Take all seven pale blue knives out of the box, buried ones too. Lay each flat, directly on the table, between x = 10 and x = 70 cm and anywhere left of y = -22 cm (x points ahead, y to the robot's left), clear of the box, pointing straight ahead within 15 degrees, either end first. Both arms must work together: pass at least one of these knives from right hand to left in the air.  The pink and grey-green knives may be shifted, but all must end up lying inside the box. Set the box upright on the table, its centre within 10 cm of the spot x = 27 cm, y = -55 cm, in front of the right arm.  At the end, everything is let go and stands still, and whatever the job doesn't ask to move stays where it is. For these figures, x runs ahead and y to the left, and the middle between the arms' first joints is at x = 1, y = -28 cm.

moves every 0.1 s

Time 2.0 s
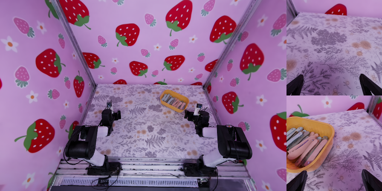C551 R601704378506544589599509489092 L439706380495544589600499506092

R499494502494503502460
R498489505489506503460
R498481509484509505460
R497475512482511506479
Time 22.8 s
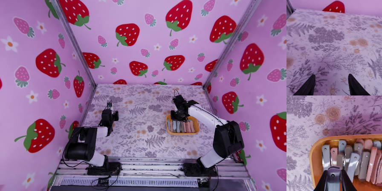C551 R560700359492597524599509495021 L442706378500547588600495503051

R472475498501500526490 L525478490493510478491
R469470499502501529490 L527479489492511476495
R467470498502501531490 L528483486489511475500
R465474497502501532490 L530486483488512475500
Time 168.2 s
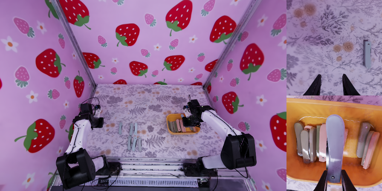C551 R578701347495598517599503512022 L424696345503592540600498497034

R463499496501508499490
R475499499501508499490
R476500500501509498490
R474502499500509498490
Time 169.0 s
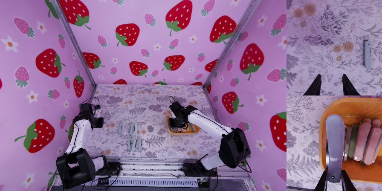C551 R555700344495598518600504509022 L424696345503592540600498497034

R466504499500507497490
R474504500500507497490
R476506500500508497490
R474508500501508497490
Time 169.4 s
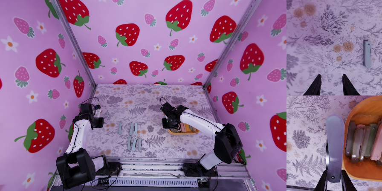C551 R544700343495598518600504508022 L424696345503592540600498497034

R466509498501507497490
R475509499500506497490
R476510501501507497490
R474512502501507497490
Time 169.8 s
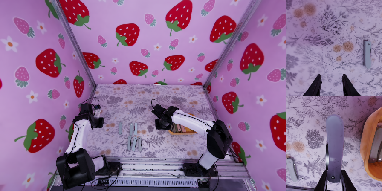C551 R532701342495598517600504506022 L424696345503592540600498497034

R466515500501506496490
R475514499501505497490
R477515500501506497490
R476514501502507497490
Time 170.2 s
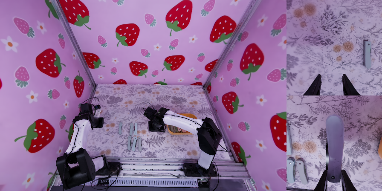C551 R521704340496598517600504505022 L424696345503592540600498497034

R466516502502506497490
R474515501502505496490
R477516500501505496490
R476516500501506496490
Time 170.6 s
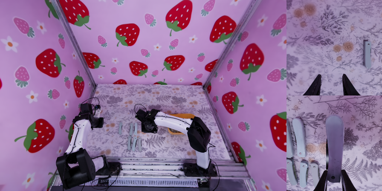C551 R509707339495598517600504504022 L424696345503592540600498497034

R469518500501506496490
R478517500501505495490
R483525499501505495490
R486531500501505494490
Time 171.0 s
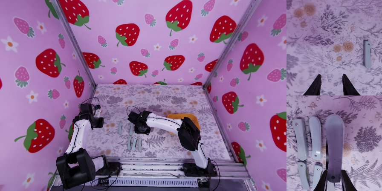C551 R498710338495598517600505502022 L424696345503592540600498497034

R490528502502505495490
R496532502502504495490
R503532504502503496490
R505526507503503497490
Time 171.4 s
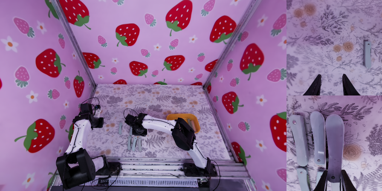C551 R495716337496599517600504502022 L424696345503592540600498497034

R508524506502503496490
R510520505502503495490
R510517505502503495490
R510517504502503495514
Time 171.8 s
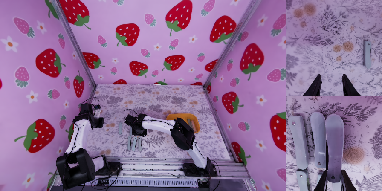C551 R494718338496598517600504501022 L424696345503592540600498497034

R511517504501503495508
R510515503501503495506
R507510502501502497500
R504504502
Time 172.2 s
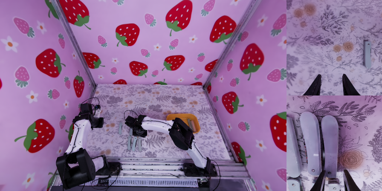C551 R496721338499598518600501499029 L424696345503592540600498497034

R503503501
R504503501
R504503500
R504503500
R504491499
R504479500
R506467497
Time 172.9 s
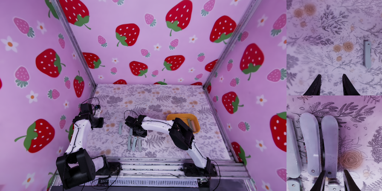C551 R496721338500598518600500499029 L424696345503592540600498497034

R508455494
R514444486500500504500
R520433479501500508500
R525428471501499511500
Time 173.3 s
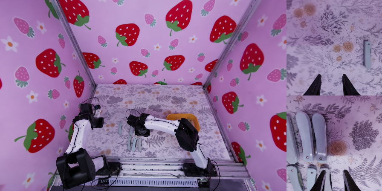C551 R503710335501598519600500498029 L424696345503592540600498497034

R527431466500499511500
R523444465499499510500
R521454467498499508500
R513469476497499506500
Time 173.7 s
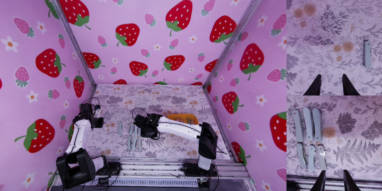C551 R510695327493598521600507498029 L424696345503592540600498497034

R506479484497499504500
R501487489497499503500
R500489491498498503500
R499489491498498503500
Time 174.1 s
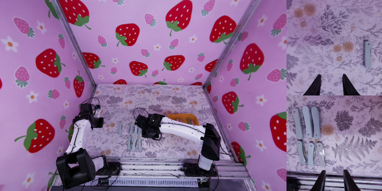C551 R511694326493598520600508497029 L424696345503592540600498497034

R499489491498498503500
R499489493498498503500
R499489495499499503500
R499492498
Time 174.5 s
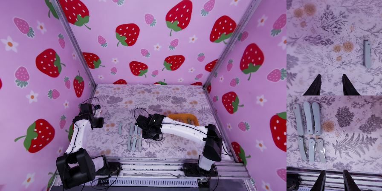C551 R512692324491598518600509498029 L424696345503592540600498497034

R498495500
R498498501
R498499501
R498499502
R498499502
R498499502
R498499501
R498499501
